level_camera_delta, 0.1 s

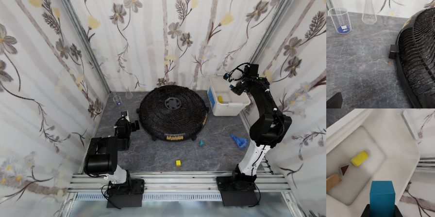R 467 611 664, 10 73 67, 60 -58 54, 24. L -245 779 514, -5 42 91, 99 -7 8, 94. Camera 870, -1 78 62, 100 2 0

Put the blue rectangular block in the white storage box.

R500497500501500500476 L500500500
